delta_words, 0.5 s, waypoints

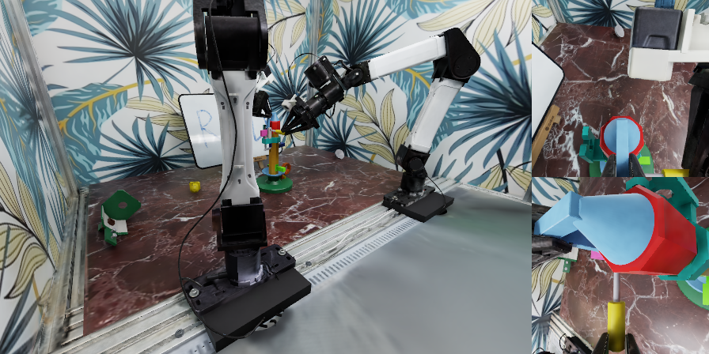R 61 132 730, -78 62 -6, 51 68 53, 11. L 5 88 771, 61 49 62, 71 0 -70, 8. Camera 349, 0 36 93, 100 0 0

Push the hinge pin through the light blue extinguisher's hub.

R left 5 up 2 away 4 tipaway 0 close 11 L left 1 up 1 ccw 1 close 8
